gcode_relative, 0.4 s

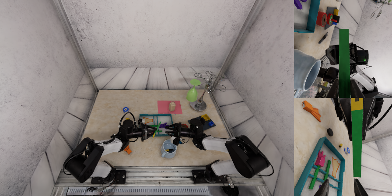R 246 -61 136, 27 94 -23, 45 8 89, 39. L 226 25 169, 21 -97 -15, 31 -8 95, 15. Camera -144 76 886, 67 0 -74, 0 -100 0

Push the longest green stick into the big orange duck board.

T1 G91 G1 X-6.8 Y-0.2 Z7.2 A3.8 B-4.1 C1.9 S38.3
T2 G91 G1 X-0.1 Y-0.1 Z-0.7 A-0.2 B0.0 C-0.2 S0.0
